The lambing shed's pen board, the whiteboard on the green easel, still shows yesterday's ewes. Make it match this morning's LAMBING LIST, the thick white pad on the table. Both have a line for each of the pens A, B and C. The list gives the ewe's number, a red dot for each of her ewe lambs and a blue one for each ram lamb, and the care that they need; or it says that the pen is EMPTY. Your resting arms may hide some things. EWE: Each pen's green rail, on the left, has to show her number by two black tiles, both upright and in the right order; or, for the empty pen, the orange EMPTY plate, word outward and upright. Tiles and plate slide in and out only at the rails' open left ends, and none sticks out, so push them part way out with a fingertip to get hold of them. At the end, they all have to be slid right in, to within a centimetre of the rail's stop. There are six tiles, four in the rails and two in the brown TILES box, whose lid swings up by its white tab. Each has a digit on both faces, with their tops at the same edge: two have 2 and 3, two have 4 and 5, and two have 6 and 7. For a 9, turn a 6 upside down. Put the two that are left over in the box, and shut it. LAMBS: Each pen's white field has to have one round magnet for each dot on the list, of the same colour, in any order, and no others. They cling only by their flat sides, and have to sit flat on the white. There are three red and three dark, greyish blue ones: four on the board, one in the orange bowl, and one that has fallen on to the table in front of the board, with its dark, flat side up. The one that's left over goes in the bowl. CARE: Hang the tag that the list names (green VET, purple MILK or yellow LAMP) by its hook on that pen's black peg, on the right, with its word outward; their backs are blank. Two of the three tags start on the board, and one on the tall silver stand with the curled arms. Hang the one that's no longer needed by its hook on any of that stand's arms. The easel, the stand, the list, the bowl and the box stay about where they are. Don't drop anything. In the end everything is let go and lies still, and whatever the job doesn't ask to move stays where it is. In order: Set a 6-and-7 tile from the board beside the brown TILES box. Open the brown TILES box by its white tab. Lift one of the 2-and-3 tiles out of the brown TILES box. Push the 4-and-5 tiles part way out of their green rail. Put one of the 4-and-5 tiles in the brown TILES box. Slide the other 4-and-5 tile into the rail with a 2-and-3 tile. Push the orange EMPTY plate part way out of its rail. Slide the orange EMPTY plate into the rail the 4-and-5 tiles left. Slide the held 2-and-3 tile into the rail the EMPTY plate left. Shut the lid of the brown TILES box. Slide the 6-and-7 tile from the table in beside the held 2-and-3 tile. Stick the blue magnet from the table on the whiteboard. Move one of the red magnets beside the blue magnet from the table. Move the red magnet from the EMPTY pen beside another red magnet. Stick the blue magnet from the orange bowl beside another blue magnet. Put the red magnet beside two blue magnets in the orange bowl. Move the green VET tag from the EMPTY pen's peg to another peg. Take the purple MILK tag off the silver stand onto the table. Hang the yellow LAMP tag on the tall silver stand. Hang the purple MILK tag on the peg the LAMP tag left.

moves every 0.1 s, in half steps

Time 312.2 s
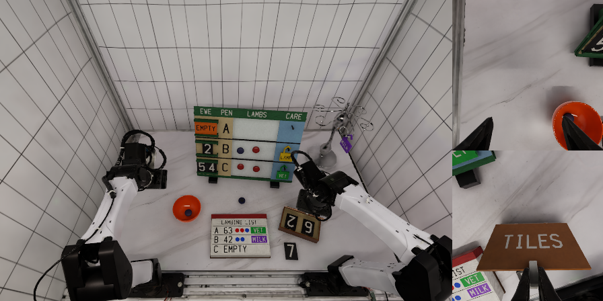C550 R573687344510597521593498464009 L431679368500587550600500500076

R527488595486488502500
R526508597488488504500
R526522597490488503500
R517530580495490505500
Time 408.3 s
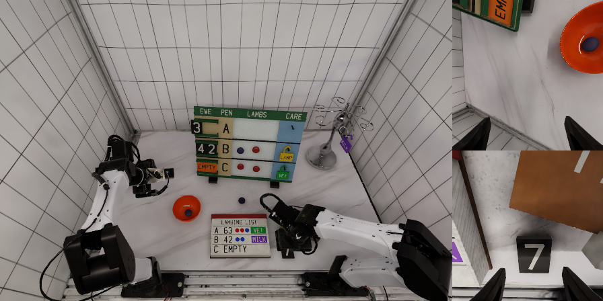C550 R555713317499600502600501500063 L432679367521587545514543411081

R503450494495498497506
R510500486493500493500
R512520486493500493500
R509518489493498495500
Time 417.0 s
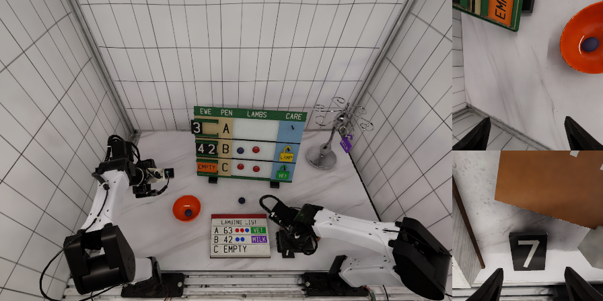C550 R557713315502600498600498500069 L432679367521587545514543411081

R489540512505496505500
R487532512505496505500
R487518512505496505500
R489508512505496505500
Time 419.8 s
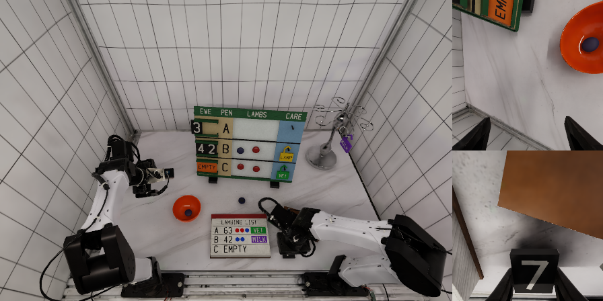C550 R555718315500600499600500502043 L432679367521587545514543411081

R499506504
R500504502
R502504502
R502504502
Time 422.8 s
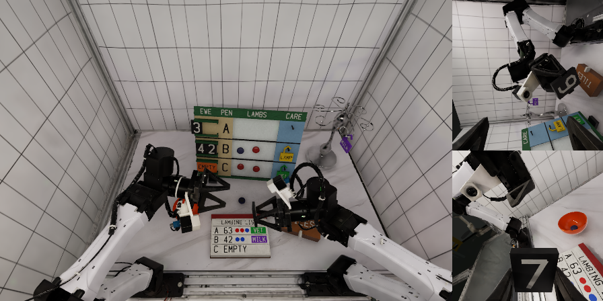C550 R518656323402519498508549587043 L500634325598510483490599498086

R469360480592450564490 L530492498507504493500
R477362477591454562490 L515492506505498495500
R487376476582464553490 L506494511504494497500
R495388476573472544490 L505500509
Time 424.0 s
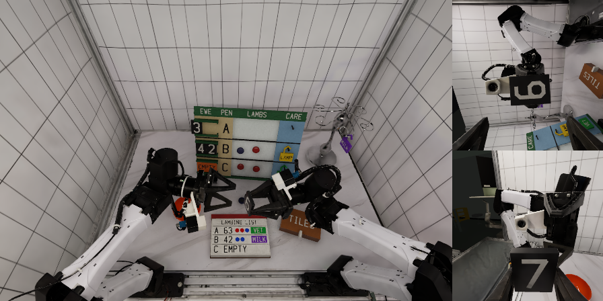C550 R513636321404492475474500597043 L503633326598508483492600501086

R502490498
R502494500
hold
hold
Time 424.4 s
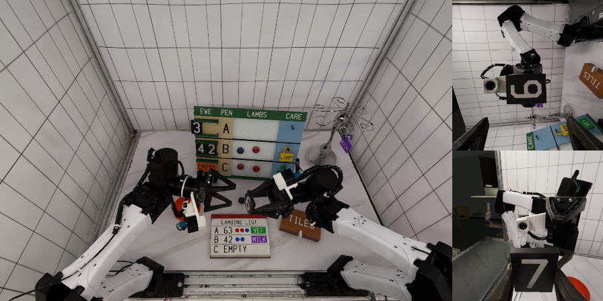C550 R513635321404492474474497596043 L503633326598508483492600501086

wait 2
L516500498498498502500
L534500499496496503500
L544500500494494503500
L544500508496492503500
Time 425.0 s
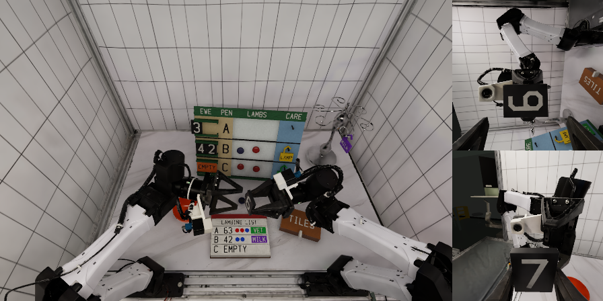C550 R514635321404492474474497596043 L508634323598509481491600499086

L538500513498490500500
L534498513500490500500
L522496511500492498500
L512496513502494498500
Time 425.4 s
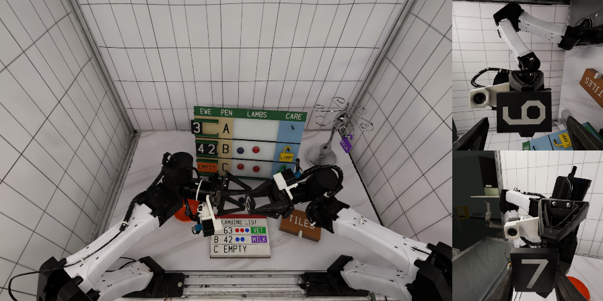C550 R514635321404492474474498596043 L513634324598509483490599498086

L504494512502494498500
L503496510
L501496508
L501496506
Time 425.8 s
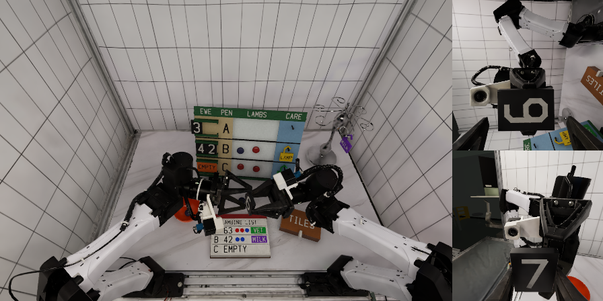C550 R514635321404492474474498597043 L513634324598509485491600498086

L501498504
hold
hold
hold
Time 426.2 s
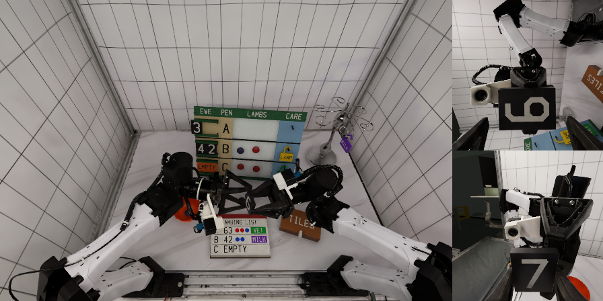C550 R514635321404492474474498597043 L513634325599509485491600498086

hold
L500500500500500500465
L500500500500500500465
L500500500500500500480
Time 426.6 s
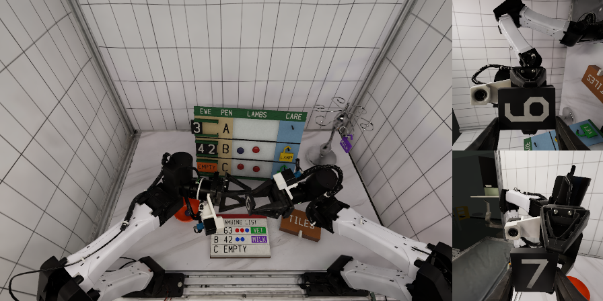C550 R514635321404492474474498597043 L513634325599509486491600498059

L500500500500500500493
L500500500500500500493
L500500500500500500493
R500502500500500500518
R500502500500500500518
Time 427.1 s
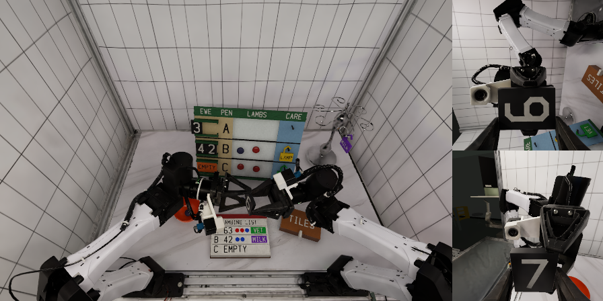C550 R514635321404492474474498597046 L513634325599509486491600498059

R500500500500500500513
hold
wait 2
R523504505 L476498503
R546506512 L455496508
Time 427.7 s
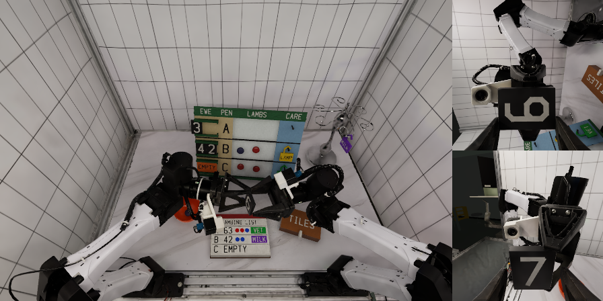C550 R515635322403492476476498597059 L512634326599509486491600498059

R581514529498510498500 L423504539498488502490
R600520537495518495500 L402508564496478503490
R608530554489536491500 L397518589494468503490
R606538564484550488500 L403524600491462505490
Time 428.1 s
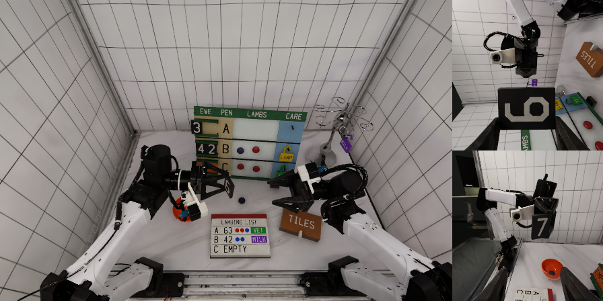C550 R530638331401493492491500600059 L499635338600510502490599495059

R601548573476560487500 L410528607491460505490
R596560584470566486500 L413528615491458505490
R595574590464570485500 L412520621495456505490
R598580595463574483500 L411512627497454506490
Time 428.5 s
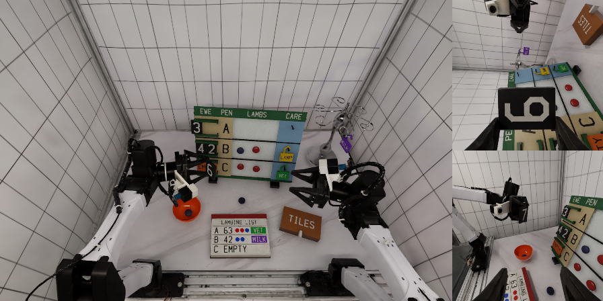C550 R549644345406500533533509594059 L483644360595515529490598481059

R606574592467576478500 L407508632501452510490
R611562588472576472500 L404506636501450510490
R618554583475574463500 L402508639502448512490
R624556578474570457500 L398508641501448510490
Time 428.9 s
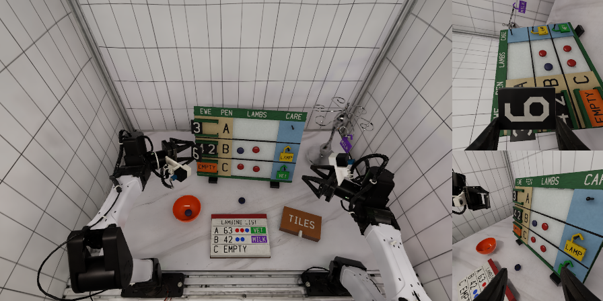C550 R567652359428518567570514570059 L468649381583522551491596474059

R620556568476562457500 L396508641501446510490
R613552557478556457500 L395506644501444510490
R588542540481542462500 L400504641501444508490
R569524529487530467500 L404500640503444508490
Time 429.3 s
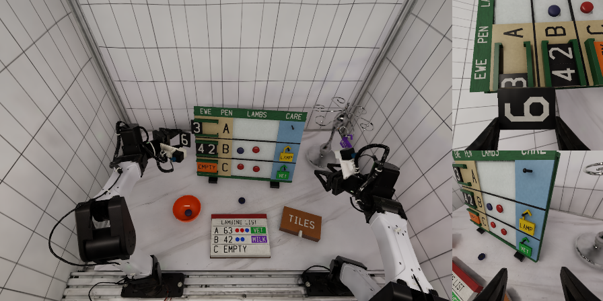C550 R584660368455539580588507547059 L454655402566528570494594467059

R541506519495516478500 L441492613505452505490
R522500511498508486500 L474484588507460505490
R509496505501502492500 L507472550508474503490
R503490504 L530464530510486503490
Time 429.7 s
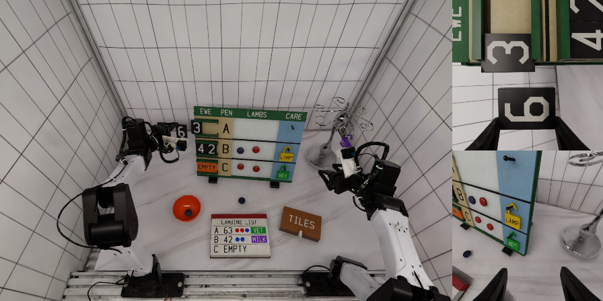C550 R588662369463544582591502541059 L451658413552531580498594465059

R499488504 L521464517510492501490
R499486504 L506466513510494501490
R497488505 L495464511510494501490
R496490503 L495466511510496501490
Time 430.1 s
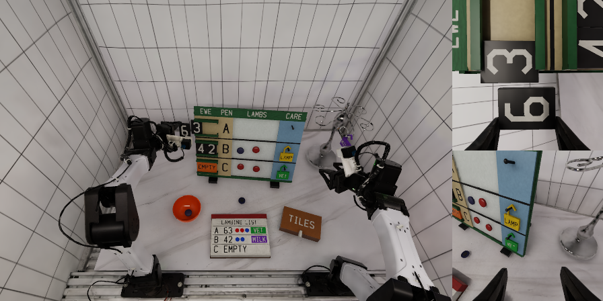C550 R588661369463543582591500541059 L453658414549532581498593464059

R496498501 L497466508510498501490
L499466508510500501490
L517466506510500501490
L533472502508500501490
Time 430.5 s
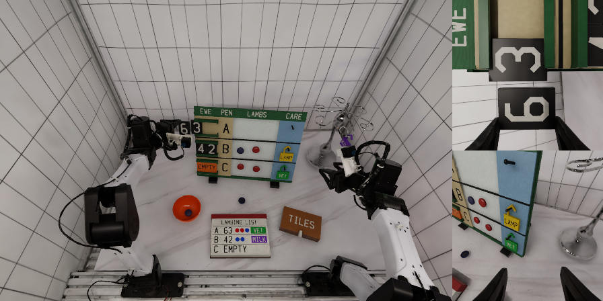C550 R588661369463543582591500541059 L452656415549530582498594467059

L532482500
L520486497
L502488498
L497488496
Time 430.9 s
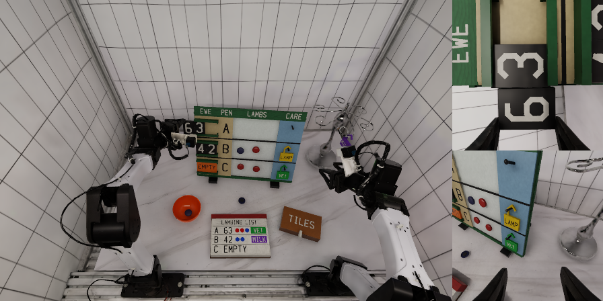C550 R588661369463543582591500541059 L457656416549530582498594467059

L497488496
L499488496
L499490496
L499494496
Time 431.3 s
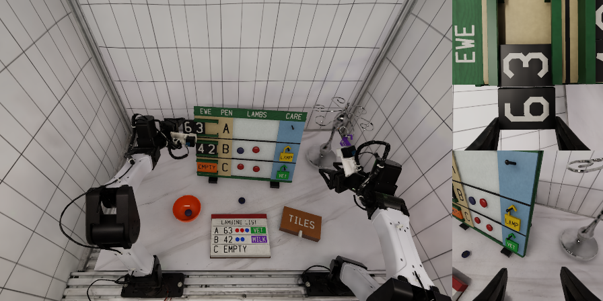C550 R588661369462543582591500542059 L457654415549529582498595468059

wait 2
L502506500
L500506500
L500506500
L500506500
L502506500
L500504500
L500504500
L500504500
L502504500
L500504500
L500504500
L500504500
L502504500
L500504500
L500504500
L506504497
L514504496
L524504495
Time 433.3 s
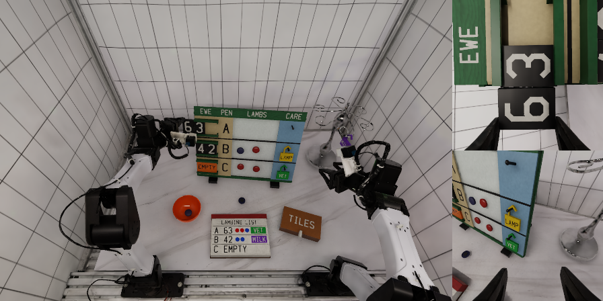C550 R588661369462543582591500542059 L457653415549528583498595469059

L535502493
L542500494
L542498494502496500490
L528498496
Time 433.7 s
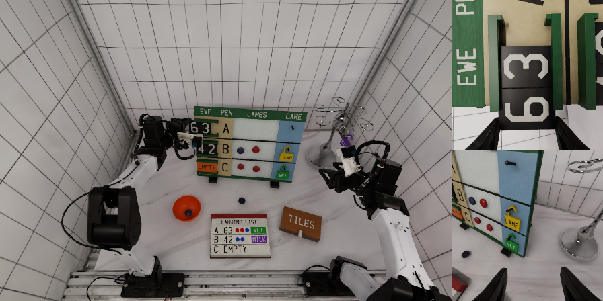C550 R588661369462543582591500542059 L463654415550528582497595469059

L512498496
hold
hold
hold
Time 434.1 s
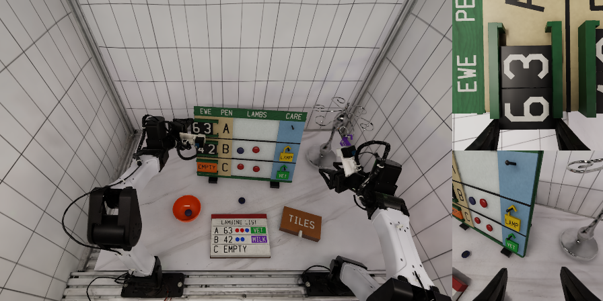C550 R588661369462543582591500542059 L465654415549528583498595469059

hold
hold
hold
hold
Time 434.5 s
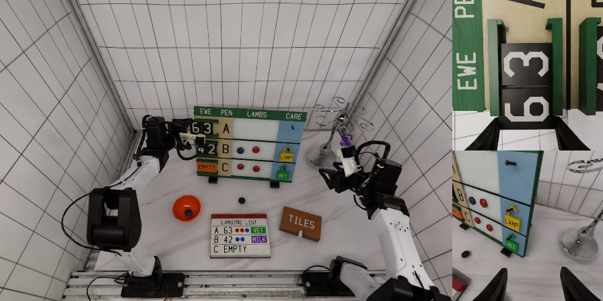C550 R588661369462543582591500542059 L464654414547528584498595469059

L502500500500502500524
L502500500500502500524
L502500500500502500517
hold
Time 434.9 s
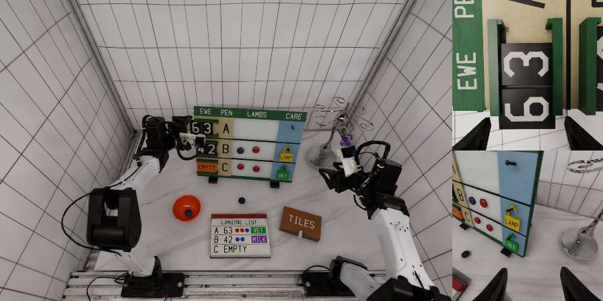C550 R588661369462543582591500542059 L464654414547528584498595469081

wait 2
L481500507
L459502512
L458502514500502502485
L454504516500500502485
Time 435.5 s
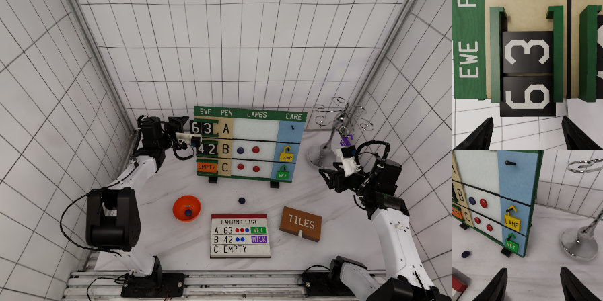C550 R588661369462543582591500542059 L460654415548527584499595470071

L472504514500502502460
L484506512498504502460
L490508514498502502467
L494508513498502502488
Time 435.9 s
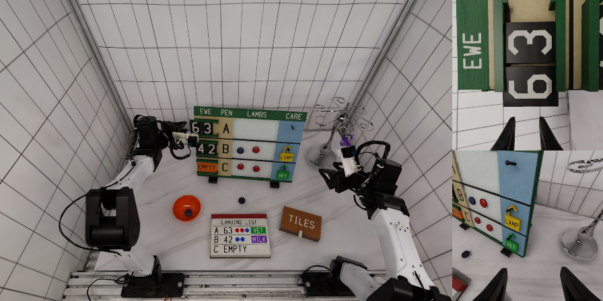C550 R588661369462543582591500542059 L458653415548526583499596470023

L512510513
L530510510
L542510510
L548510510
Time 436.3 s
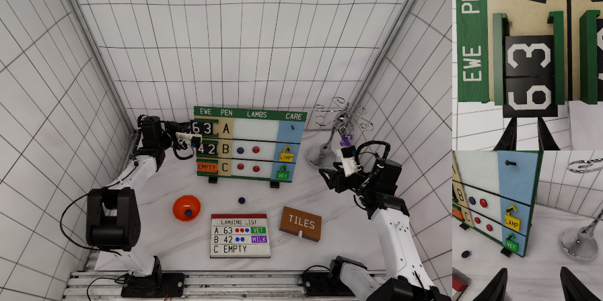C550 R588661369462543582591500542059 L462653414549527583498596470021

L526510513
L522510511
L504510514
L494508515
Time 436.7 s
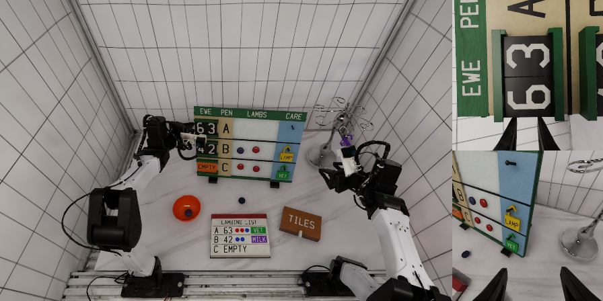C550 R588661369462543582591500542059 L466653414550527582497595470021

L494508515
L494508515
L496506513
L495502511
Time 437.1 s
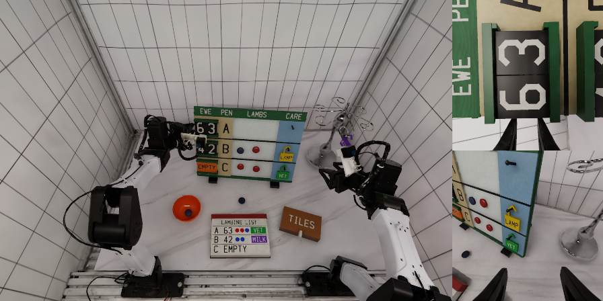C550 R588661369462543582591500542059 L465655415548529583497595468021

L497494506
L499490504
L500492502
hold
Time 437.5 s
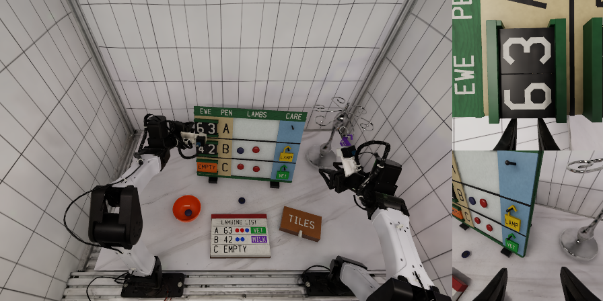C550 R588661369462543582591500542059 L465654416548528583498595470021

hold
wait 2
R474512504489492493500 L477500491
R448526505480486485500 L455496482
R410546508466476470495 L428502443492498497500
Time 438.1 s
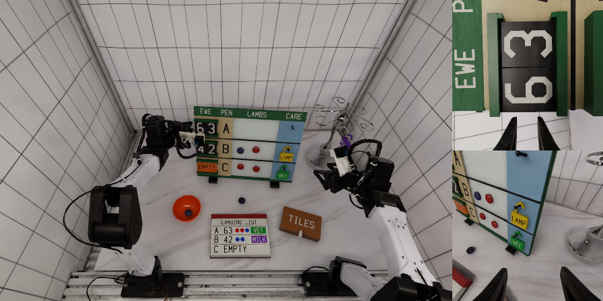C550 R584663370459547579589501546059 L464654416548528583498595470021

R394554509456472460495 L406506404483496492500
R382564506450472448494 L410514361472494486500
R381576502445472441500 L426520341467494480500
R380586496443474437495 L439536333462492475500
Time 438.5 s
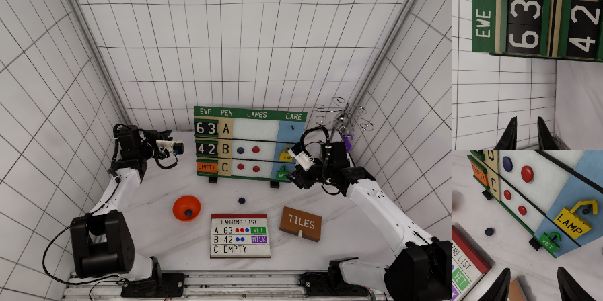C550 R556673372456574551573497568052 L444652399541531586507593463021

R384590494443476435500 L444556330457490470500
R385592488445478435495 L454562345459490467500
R387592483447480435500 L464562358461490467500
R394594478451484438500 L485554389470494470500
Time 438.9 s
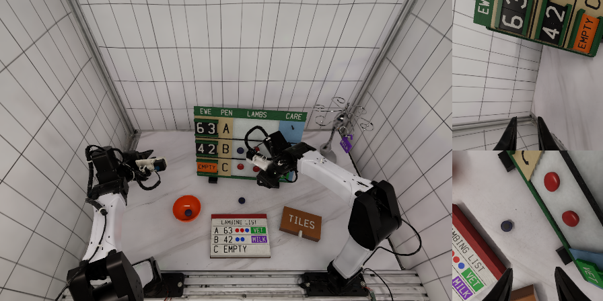C550 R530687373474594522557497582047 L432655378535537586522586454021

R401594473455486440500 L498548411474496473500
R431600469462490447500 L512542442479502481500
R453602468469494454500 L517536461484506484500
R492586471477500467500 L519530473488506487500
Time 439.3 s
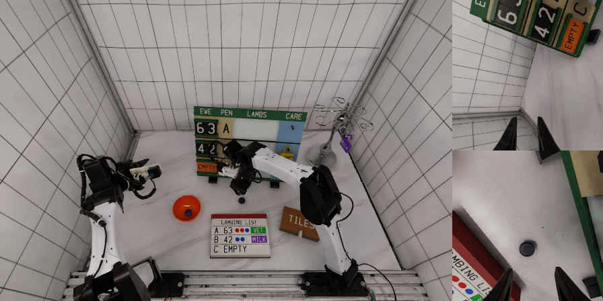C550 R512704370493600505548500588047 L430657371535540585528582450021

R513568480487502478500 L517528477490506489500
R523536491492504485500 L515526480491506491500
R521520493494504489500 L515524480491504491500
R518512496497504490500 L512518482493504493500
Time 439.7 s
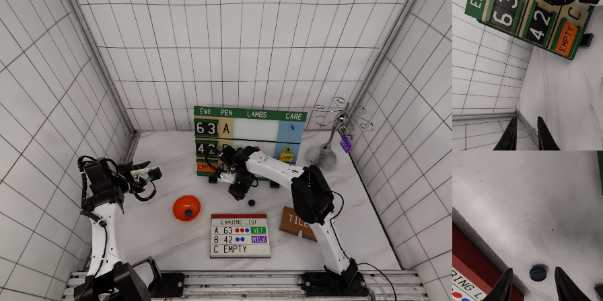C550 R513708368497600501548500587047 L431659370537541583529580447021

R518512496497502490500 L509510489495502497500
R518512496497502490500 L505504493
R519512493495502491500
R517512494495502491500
